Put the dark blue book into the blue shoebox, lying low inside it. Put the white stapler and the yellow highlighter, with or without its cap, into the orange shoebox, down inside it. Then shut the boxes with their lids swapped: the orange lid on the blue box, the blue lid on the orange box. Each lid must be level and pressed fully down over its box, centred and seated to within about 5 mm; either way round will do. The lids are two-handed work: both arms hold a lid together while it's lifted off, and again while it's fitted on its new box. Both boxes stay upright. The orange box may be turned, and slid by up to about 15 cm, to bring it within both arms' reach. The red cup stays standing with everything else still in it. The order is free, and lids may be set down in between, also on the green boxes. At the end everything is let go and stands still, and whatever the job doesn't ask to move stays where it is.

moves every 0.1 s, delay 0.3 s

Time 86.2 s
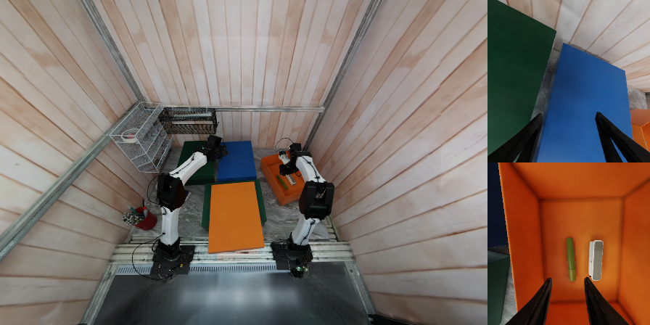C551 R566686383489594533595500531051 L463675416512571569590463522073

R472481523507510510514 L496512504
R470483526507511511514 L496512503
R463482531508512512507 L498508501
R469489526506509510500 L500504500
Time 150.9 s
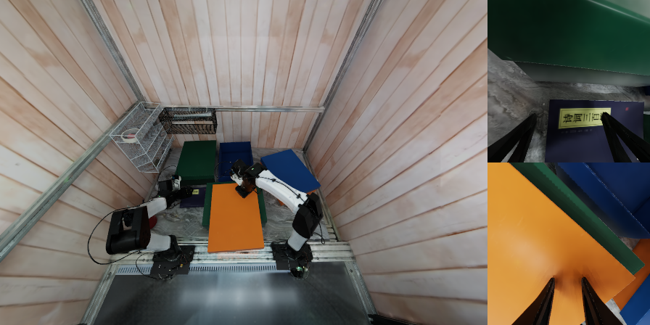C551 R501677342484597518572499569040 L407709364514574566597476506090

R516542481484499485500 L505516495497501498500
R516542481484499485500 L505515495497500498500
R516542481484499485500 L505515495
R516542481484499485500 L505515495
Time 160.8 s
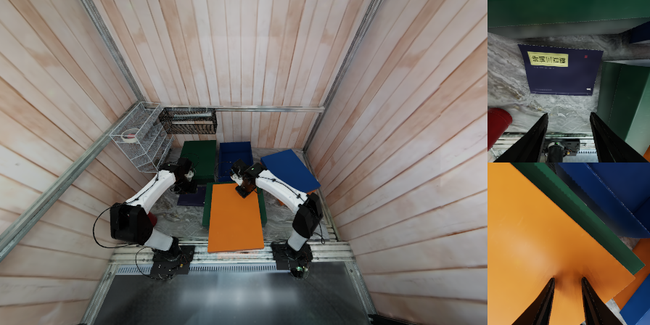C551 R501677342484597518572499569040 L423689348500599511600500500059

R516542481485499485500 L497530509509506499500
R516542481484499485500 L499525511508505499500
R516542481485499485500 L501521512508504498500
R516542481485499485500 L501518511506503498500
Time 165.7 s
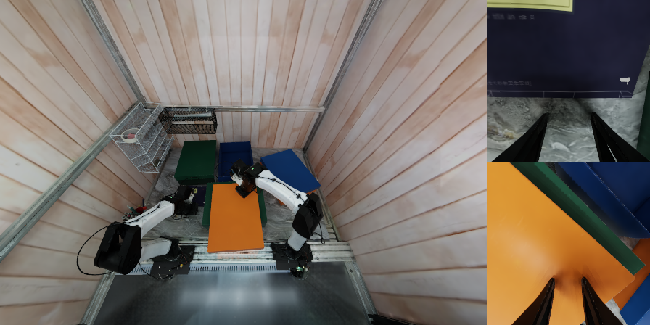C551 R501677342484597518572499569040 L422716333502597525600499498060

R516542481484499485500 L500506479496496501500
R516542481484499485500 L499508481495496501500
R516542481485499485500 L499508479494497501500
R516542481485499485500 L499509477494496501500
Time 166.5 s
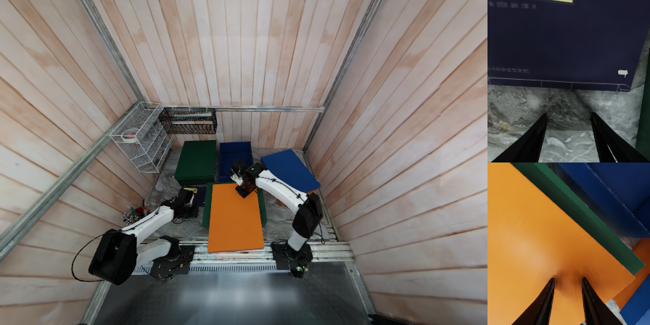C551 R501677342484597518572499569040 L423716330500595530600499501060

R516542481484499485500 L498510480491498501500
R516542481484499485500 L498510480491498501500
R516542481485499485500 L500500500500500500500
R516542481485499485500
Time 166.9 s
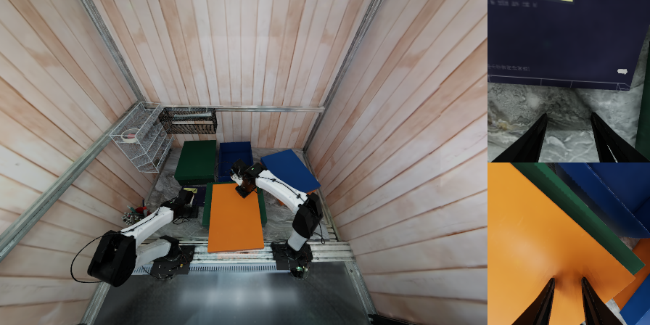C551 R501677342484597518572499569040 L423716330500595530600499502060

R516542481485499485500
R516542481485499485500 L500501497
R516542481485499485500 L500501497
R516542481484499485500 L500501498
R516542481484499485500 L500501498
R516542481485499485500 L500501498
R516542481485499485500 L500501498
R516542481485499485500
R516542481484499485500
R516542481485499485500
R516542481485499485500 L500495501
R516542481485499485500 L499490501
R516542481485499485500 L498480504499497500500
R516542481485499485500 L498471508499495499500
R516542481485499485500 L498469516500485498508
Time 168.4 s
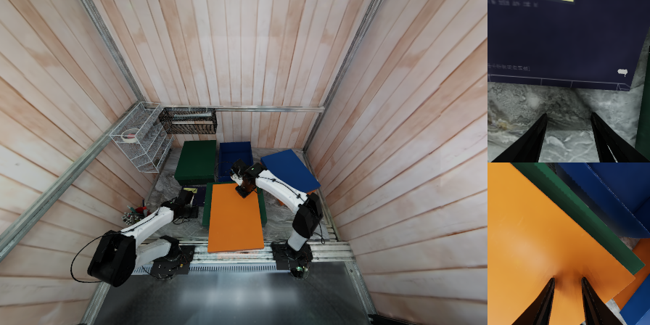C551 R501677342484597518572499569040 L423716329500596530600499502060

R516542481485499485500 L497472522500475497508
R516542481484499485500 L495480521498466497509
R516542481485499485500 L493482520497461497505
R516542481485499485500 L492481521498458497507
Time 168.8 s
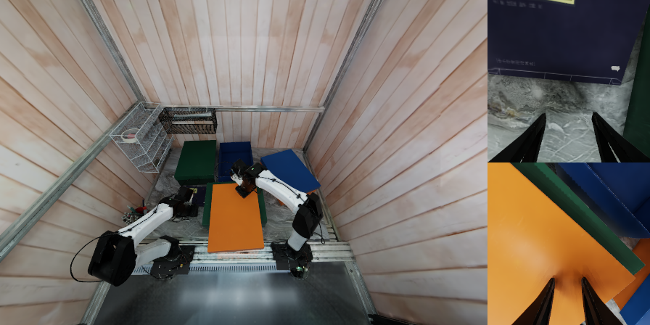C551 R501677342484597518572499569040 L423710330499597523600498510067

R516542481485499485500 L491480522498456497505
R516542481485499485500 L491481522498456498508
R516542481484499485500 L491482520497456498506
R516542481485499485500 L491483519497456498507
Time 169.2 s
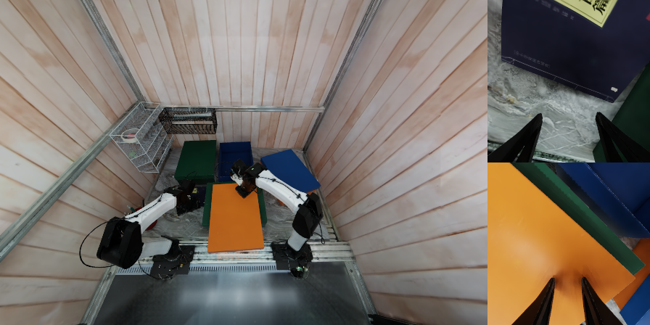C551 R501677342484597518572499569040 L423707334496599514590497544076

R516542481485499485500 L492484519497456497500
R516542481485499485500 L492488524501457495500
R516542481484499485500 L491493529504458494500
R516542481484499485500 L490497535509459492505
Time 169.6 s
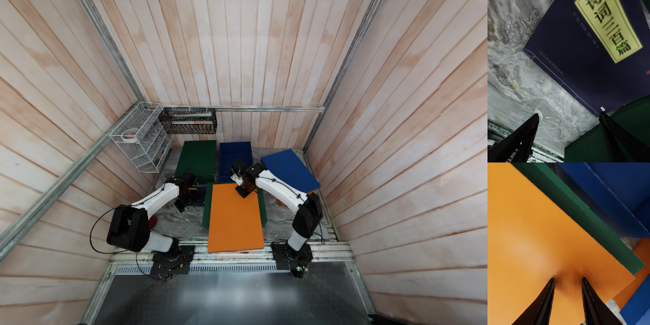C551 R501677342484597518572499569040 L422705338494600505569500572085

R516542481485499485500 L490499542512459492505
R516542481485499485500 L493499547514466493500
R516542481485499485500 L495499550514473495500
R516542481485499485500 L496497545512482497500
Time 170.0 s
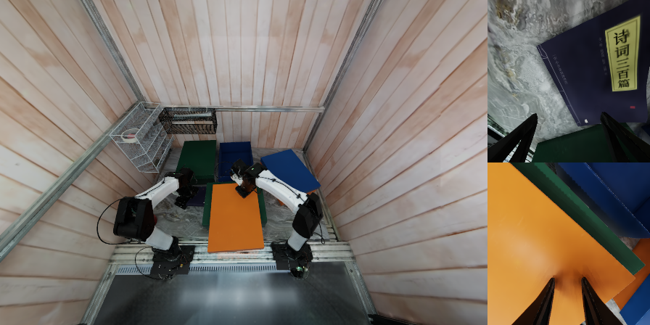C551 R501677342484597518572499569040 L419706343498600502536499593089

R516542481485499485500 L496495538510489499500
R516542481484499485500 L496492529509493500500
R516542481484499485500 L496490522508495500500
R516542481485499485500 L495490518507496500500
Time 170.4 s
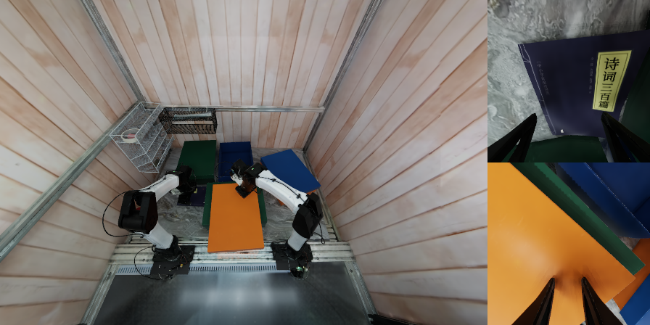C551 R501677342484597518572499569040 L419709353502600508512492599090

R516542481485499485500 L495490517506496501500
R516542481485499485500 L495490516506496501500
R516542481485499485500 L495490516506497501500
R516542481485499485500 L495492513505497501500
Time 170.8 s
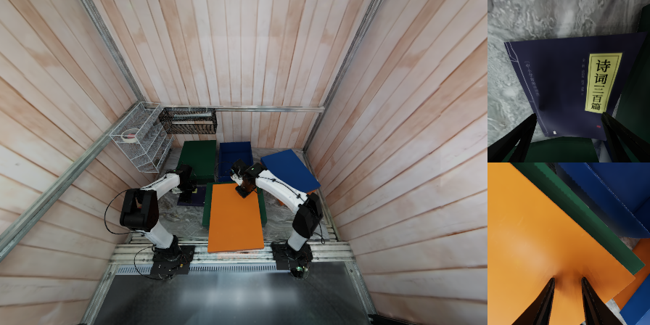C551 R501677342484597518572499569040 L419709354503600509511491599090

R516542481485499485500 L495495509503498501500
R516542481484499485500 L497498504
R516542481484499485500 L498499502
R516542481485499485500
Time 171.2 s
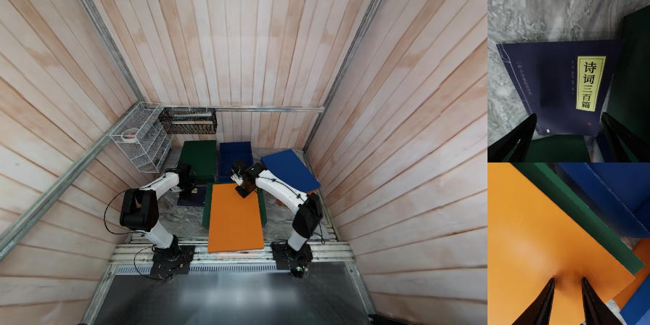C551 R501677342484597518572499569040 L419707358503599513508487599090

R516542481485499485500
R516542481485499485500
R516542481485499485500
R516542481485499485500
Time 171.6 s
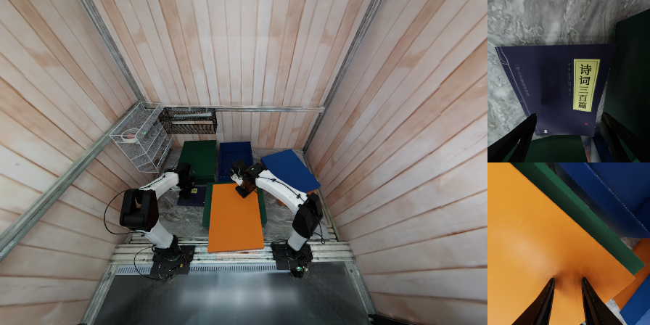C551 R501677342484597518572499569040 L418707359502599514508486599090

R516542481485499485500 L499501502500497500500
R516542481485499485500 L499501504500494500500
R516542482485499485500 L498502506500492500500
R516542481485499485500 L497502507500490500500
R516542481485499485500 L498505505500493500500
R516542481484499485500 L498508503500495500500
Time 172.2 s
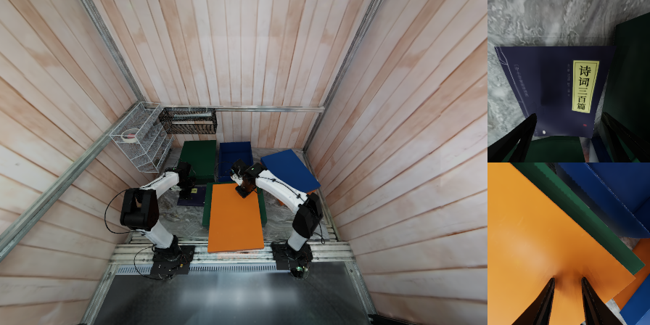C551 R501677342484597518572499569040 L418707360501599514504486599090

R516542481485499485500 L499511501
R516542481485499485500 L499514500
R516542481485499485500 L499513497
R516542481484499485500 L499513494497500500500
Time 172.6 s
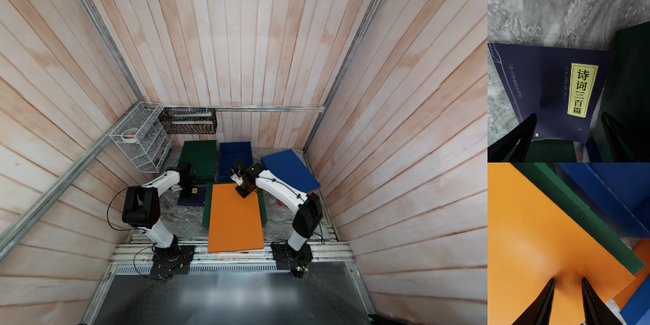C551 R501677342484597518572499569040 L417708361501599514499486599090

R516542481484499485500 L498510488495500500500
R516542481485499485500 L498508484492501500500
R516542481485499485500 L497507478490502500500
R516542481485499485500 L497507473487503500500
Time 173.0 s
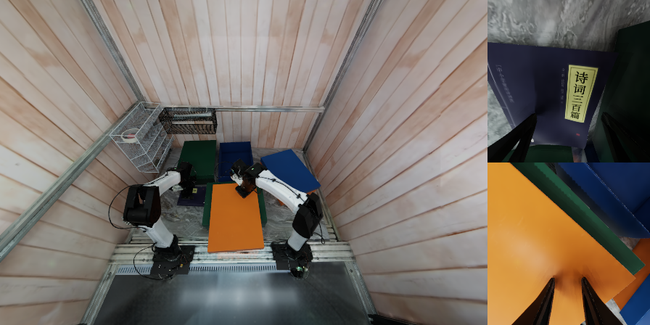C551 R501677342484597518572499569040 L417710362500599515498485599090

R516542481485499485500 L497505469488503499500
R516542481485499485500 L498504466489503499500
R516542481485499485500 L499503463491503499500
R516542481484499485500 L500502459493502499500
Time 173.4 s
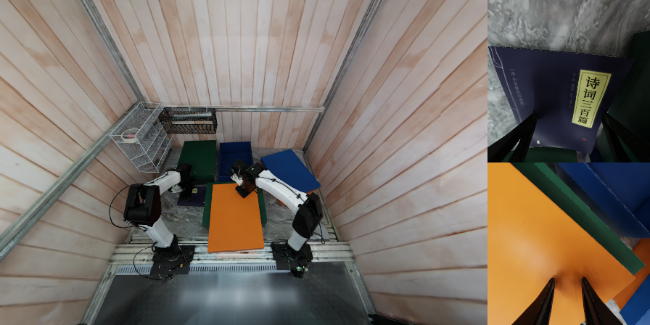C551 R501677342484597518572499569040 L416712358500600508498492600090

R516542481485499485500 L500500457494501499500
R516542481485499485500 L499500458495501498500
R516542481485499485500 L499499462496500498500
R516542481484499485500 L499499464497500498500
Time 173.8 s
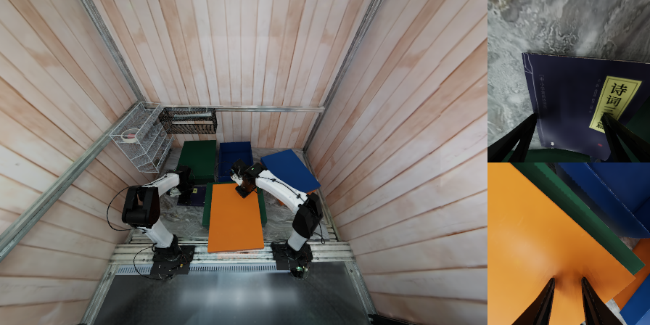C551 R501677342484597518572499569040 L415713350499600502498497600090

R516542481485499485500 L501499472497500498500
R516542481485499485500 L502499479497501498500
R516542481485499485500 L502495489497501498500
R516542481484499485500 L502491494497502498500
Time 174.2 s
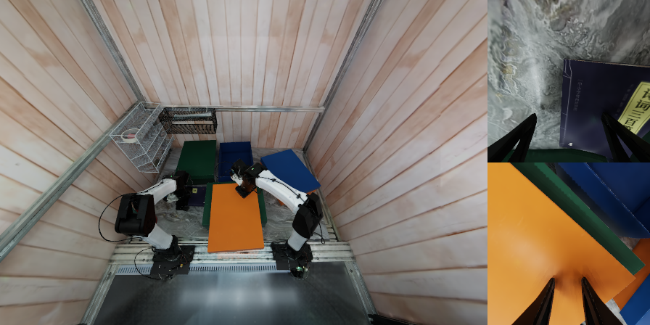C551 R501677342484597518572499569040 L414712342499600501497499600090

R516542481484499485500 L500480496498507498500
R516542481485499485500 L498469499499511498500
R516542481485499485500 L496470496500521498500
R516542481485499485500 L495473491501529499500
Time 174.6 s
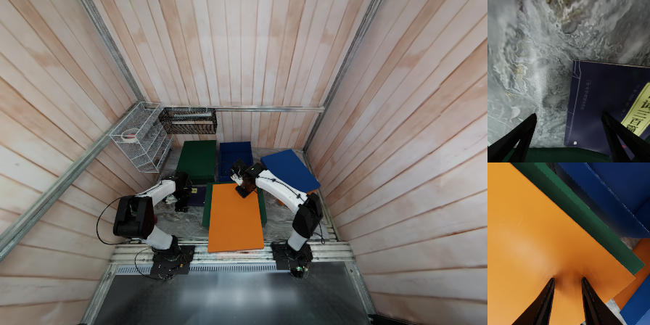C551 R501677342484597518572499569040 L413711341499600500497500600090

R516542481485499485500 L495482488502537499500
R516542481485499485500 L495487489503542498500
R516542481485499485500 L495491491505545498500
R516542481485499485500 L496494492506547498500
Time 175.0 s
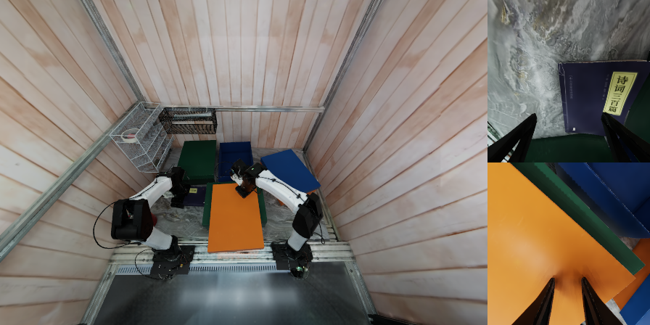C551 R501677342484597518572499569040 L411703343499600504517496598090

R516542482485499485500 L497496492506548498500
R516542481485499485500 L497496495507548498500
R516542481485499485500 L497498496508549496500
R516542481485499485500 L497501496508549495500
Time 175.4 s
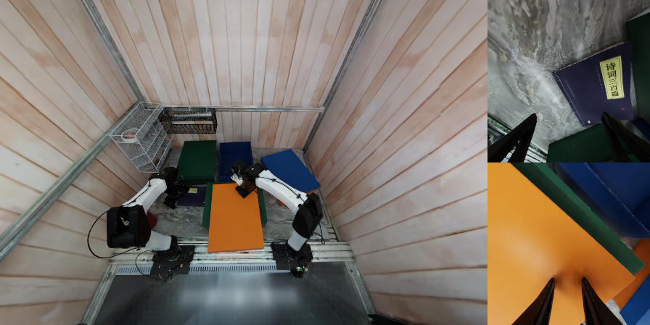C551 R501677342484597518572499569040 L408700343502600508549492587090

R516542481484499485500 L497504495508549494500
R516542482485499485500 L498506496508550493500
R516542481485499485500 L499509497507549492500
R516542481485499485500 L500513497506547492500
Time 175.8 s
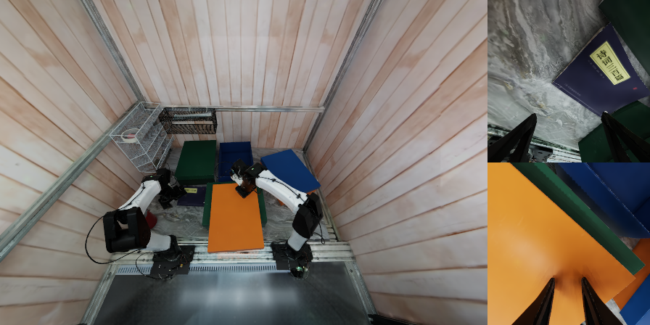C551 R501677342484597518572499569040 L403699342510599511582486555090

R516542481485499485500 L503514498505537493500
R516542481484499485500 L505512500506527494500
R516542482485499485500 L507507502506517495500
R516542481485499485500 L507504501505511496500
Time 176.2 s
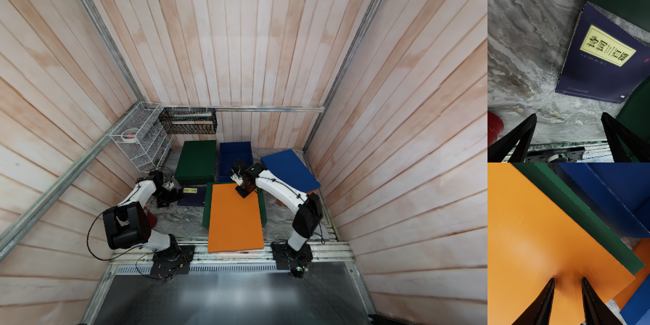C551 R501677342484597518572499569040 L399703340519598508596480520090

R516542481485499485500 L508503499503507496500
R516542481484499485500 L508503498502505496500
R516542481485499485500 L508503497501504496500
R516542481485499485500 L508503497501503496500
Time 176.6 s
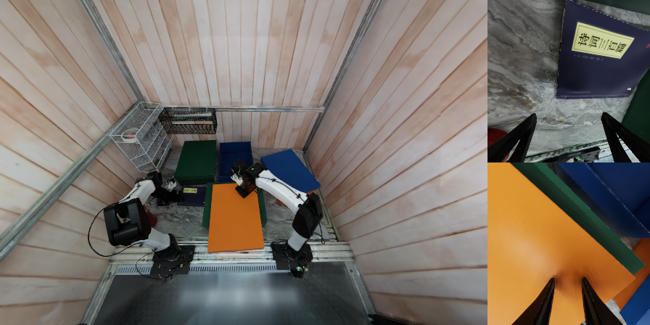C551 R501677342484597518572499569040 L399704342521597510597479507090

R516542481485499485500 L507502498501502496500
R516542481485499485500 L505501499501501497500
R516542481485499485500 L502500500
R516542481484499485500
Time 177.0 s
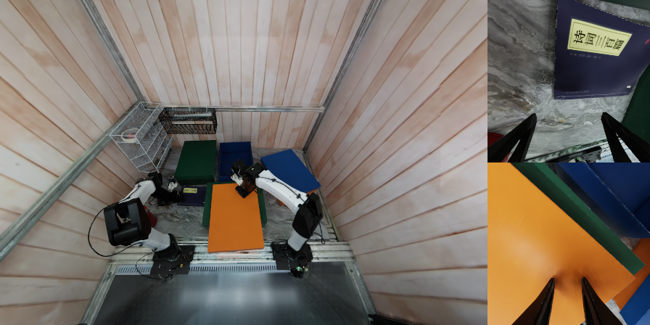C551 R501677342484597518572499569040 L401705341524597509597476504090

R516542481485499485500
R516542481485499485500
R516542481485499485500
R516542481485499485500 L500501504504499501500
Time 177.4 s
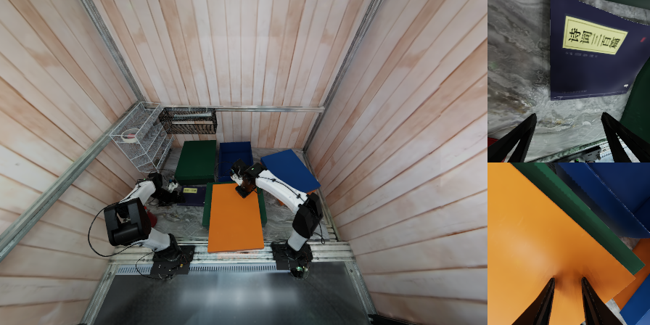C551 R501677342484597518572499569040 L401705341525596510597474504090

R516542481485499485500 L500503508508498501500
R516542481485499485500 L501505515515496502500
R516542481485499485500 L501505524522494502500
R516542481485499485500 L500505530526492502500
R516542481485499485500 L499504536529492502500
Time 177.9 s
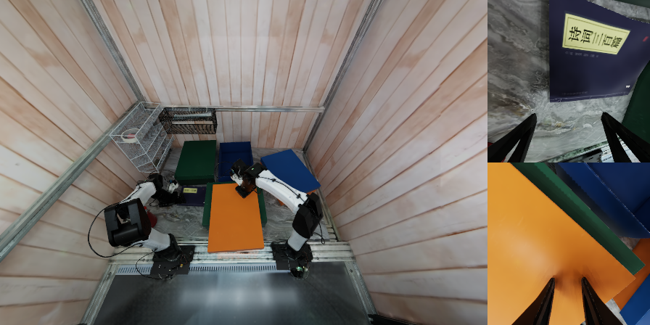C551 R501677342484597518572499569040 L402708341525596514597474503090

R516542481485499485500 L499501535525493502500
R516542481484499485500 L499499532520494502500
R516542481485499485500 L499496527515496501500
R516542481485499485500 L501499519510498501500
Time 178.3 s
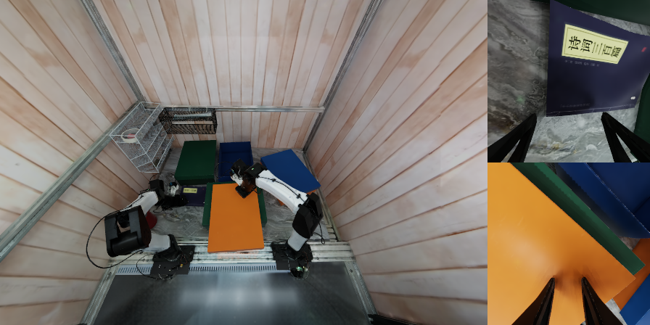C551 R501677342484597518572499569040 L403712344523591534596474504090

R516542481485499485500 L502499513506499500500
R516542481485499485500 L503499509504499500500
R516542481484499485500 L504499507
R516542482485499485500 L506499506
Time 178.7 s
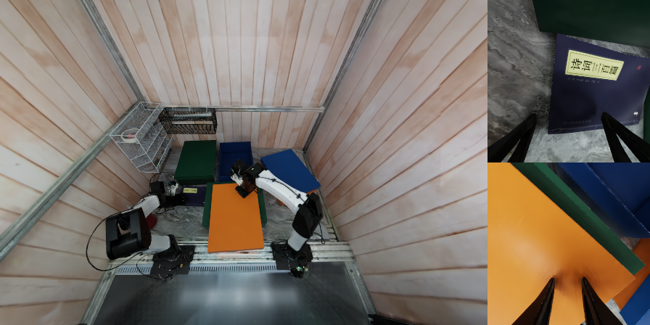C551 R501677342484597518572499569040 L402712349521588544597475504090

R516542481485499485500 L510499506
R516542481485499485500 L513499505
R516542481485499485500 L514500503
R516542481484499485500 L514500500
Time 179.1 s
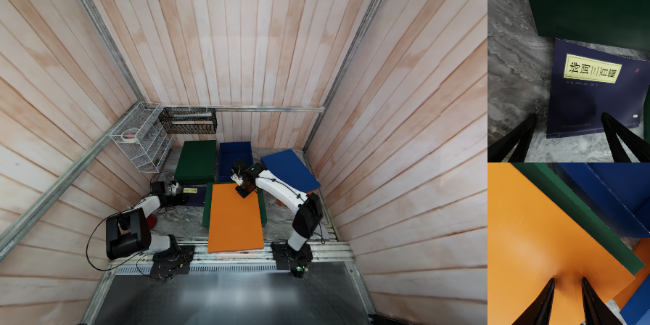C551 R501677342484597518572499569040 L403712350521587545597475503090

R516542481484499485500 L513500498500498499500
R516542481485499485500 L514500497
R516542481485499485500 L513500497
R516542481485499485500 L514500496499499499500
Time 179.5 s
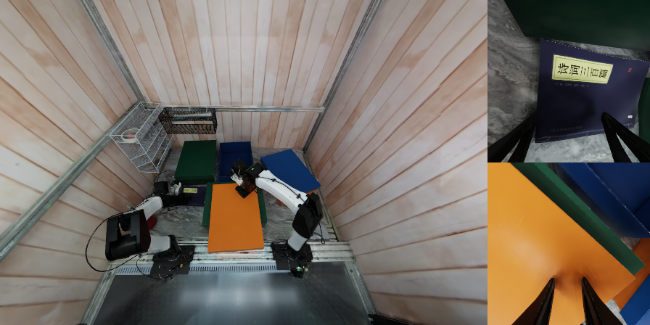C551 R501677342484597518572499569040 L407712350522586546597475502090

R516542481485499485500 L511500495
R516542481485499485500 L509500494499499498500
R516542481485499485500 L508500492
R516542481485499485500 L509499492499500497500
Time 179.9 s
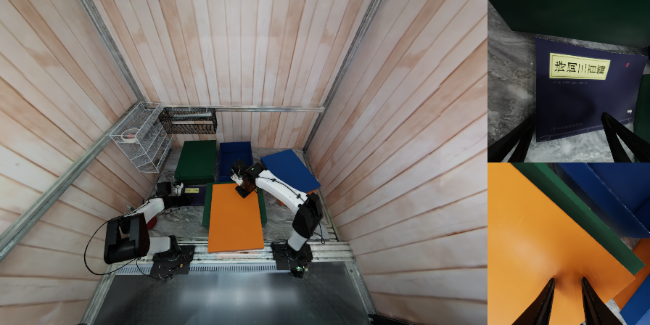C551 R501677342484597518572499569040 L410712349522586546597474502090

R516542481485499485500 L509499493
R516542481484499485500 L509500495
R516542481484499485500 L503499496499500498500
R516542481485499485500 L498499496
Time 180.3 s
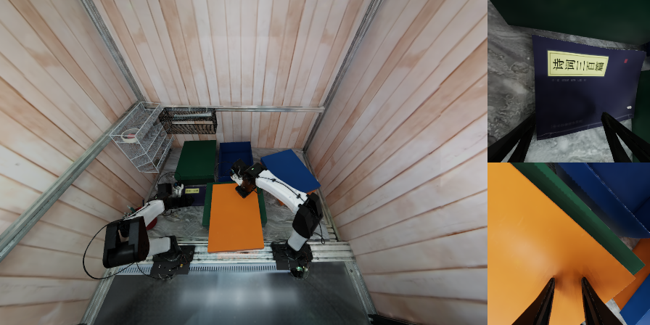C551 R501677342484597518572499569040 L411712347522586546596474502090

R516542481485499485500 L490498497499499499500
R516542481485499485500 L483497497499499501500
R516542481485499485500 L482498498499498502500
R516542482485499485500 L485498499499499503500
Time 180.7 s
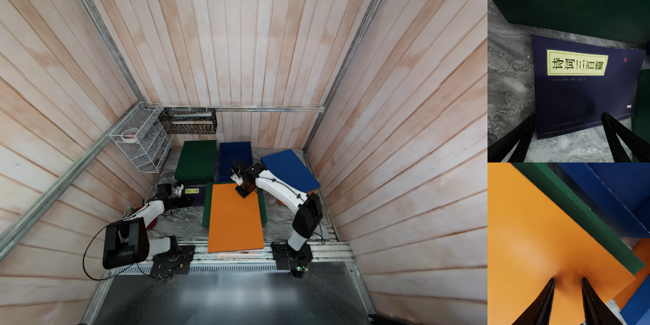C551 R501677342484597518572499569040 L411712347523586546596473502090

R516542482485499485500 L493498506
R516542481485499485500 L497498511
R516542481485499485500 L498498517
R516542481485499485500 L499498518
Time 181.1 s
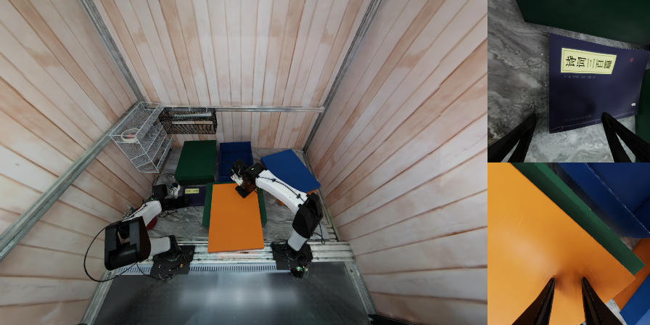C551 R501677342484597518572499569040 L407712345523586546596473504090

R516542481485499485500 L500498519
R516542481485499485500 L500499517
R516542481485499485500 L500499516
R516542481485499485500 L499499516501498502500
